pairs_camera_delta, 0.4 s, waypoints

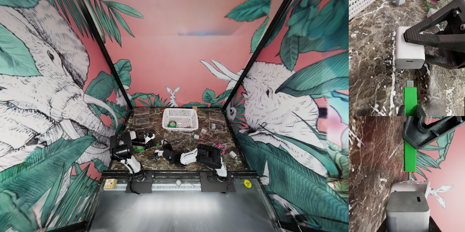R -78 232 857, -37 -51 78, -23 -76 -61, 35. L -167 247 854, 88 24 42, 23 56 -80, 12. Camera 900, 2 -63 -77

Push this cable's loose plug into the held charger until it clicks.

R: position x=-5 y=+10 z=+4 rotation rx=-2.5 ry=+1.2 rz=-0.2 grip=-16 | L: position x=+4 y=-2 z=+1 rotation rx=+0.3 ry=-0.1 rz=+0.2 grip=-12
